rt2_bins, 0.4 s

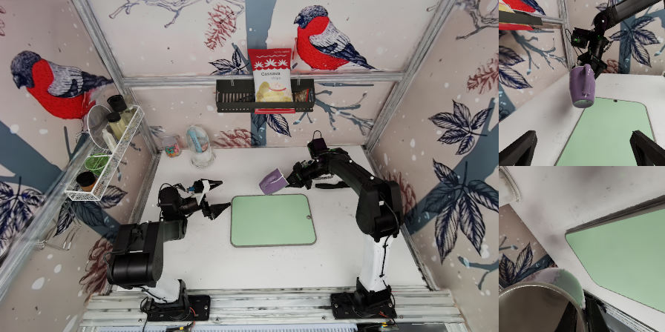R 413 -85 141, 2 74 -67, -49 -57 -66, 8. L 329 161 203, 36 -93 0, -93 -36 -10, 87. Camera -119 58 895, 64 1 -77, -1 -100 -2

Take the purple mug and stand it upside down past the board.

0 114 160 127 156 146 125 255 128 128 128 128 128 128 0
